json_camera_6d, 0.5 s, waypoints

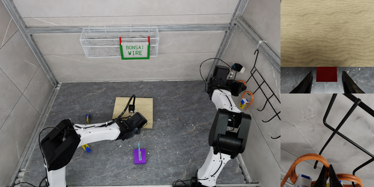R 525 -31 825, 96 1 28, 26 31 -91, 8. L -46 175 912, 3 1 100, 100 4 -3, 55. Camera 885, -1 -65 -76
{"right": {"position": [0.525, -0.031, 0.825], "rotation": [0.096, -0.950, -0.297, 0.262, 0.312, -0.913], "gripper": 0.008}, "left": {"position": [-0.046, 0.175, 0.912], "rotation": [0.041, -0.999, 0.006, 0.999, 0.041, -0.033], "gripper": 0.055}}

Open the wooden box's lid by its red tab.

{"right": {"position": [0.526, -0.031, 0.826], "rotation": [0.095, -0.952, -0.290, 0.265, 0.305, -0.914], "gripper": 0.020}, "left": {"position": [-0.046, 0.175, 0.912], "rotation": [0.041, -0.999, 0.006, 0.999, 0.041, -0.034], "gripper": 0.051}}
